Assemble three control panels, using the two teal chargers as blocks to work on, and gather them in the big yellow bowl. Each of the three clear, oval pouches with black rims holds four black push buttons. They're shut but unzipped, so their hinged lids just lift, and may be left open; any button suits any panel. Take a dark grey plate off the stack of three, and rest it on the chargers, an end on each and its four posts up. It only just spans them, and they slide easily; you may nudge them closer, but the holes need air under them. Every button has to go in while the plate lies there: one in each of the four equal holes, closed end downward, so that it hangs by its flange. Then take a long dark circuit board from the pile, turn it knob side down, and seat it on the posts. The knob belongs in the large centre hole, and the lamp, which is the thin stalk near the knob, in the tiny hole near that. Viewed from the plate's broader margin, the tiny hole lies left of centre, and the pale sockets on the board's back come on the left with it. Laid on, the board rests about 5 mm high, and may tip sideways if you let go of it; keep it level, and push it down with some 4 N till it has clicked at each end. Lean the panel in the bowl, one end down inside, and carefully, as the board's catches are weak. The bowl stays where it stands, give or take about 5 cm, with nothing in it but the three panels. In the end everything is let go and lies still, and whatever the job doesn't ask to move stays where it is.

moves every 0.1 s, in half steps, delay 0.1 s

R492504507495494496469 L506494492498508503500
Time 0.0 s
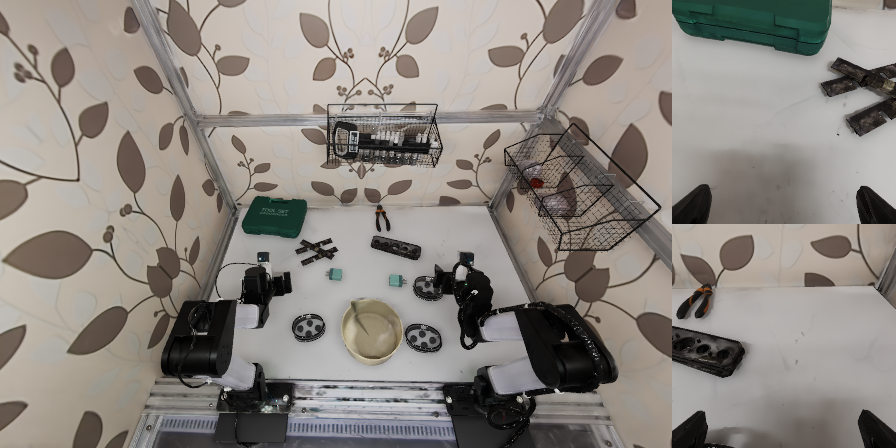C548 R582698381506532595600499494094 L435707380503555583600493502093

R486508512490486493469 L515486483495518504500
R472508524482476487484 L526474472491532508500
R460504538479466485500 L536468464488542509500
R454506543474460481500 L538470458484548511500
R452516539471458479500 L542472456482552511500
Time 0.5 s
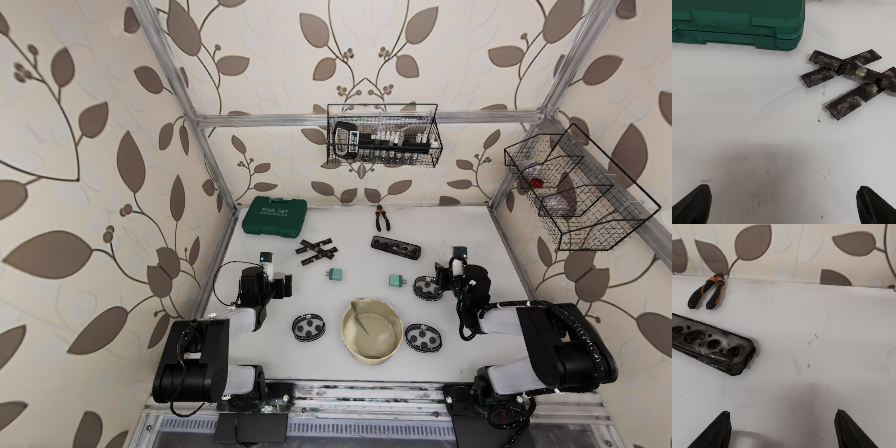C548 R578697385498537593600494505063 L438703376512558581599496488093

R449526532467456478500 L544474453479554512500
R445530527465454479500 L548476448479556512500
R444528526465452479500 L548476446477558511500
R444526526465452479500 L548476441477558511500
R448526524465452479500 L548472441477558511500
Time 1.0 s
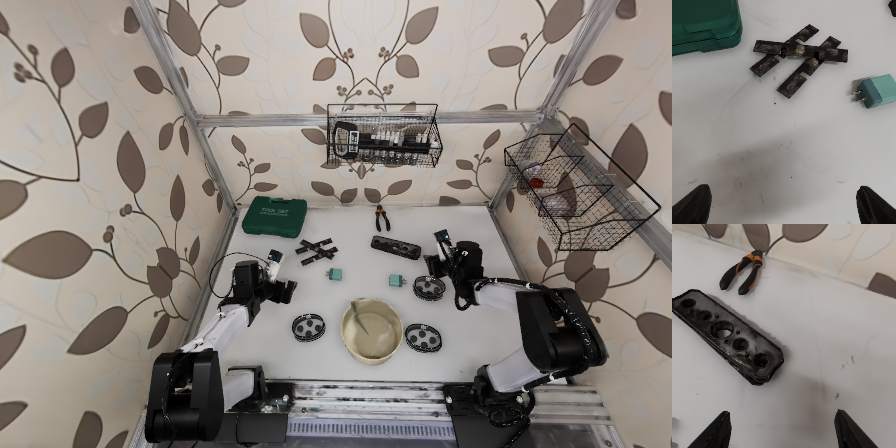C548 R569698396480554582593484533063 L446696368532568566590501455093

R447526521465452479500 L547470440480556510500
R445526517465452479500 L548466438480556510500
R442526514465452479500 L549466437481558509500
R443526513464452478500 L548464441482554507500
R446526510463452480500 L545468446484550505500
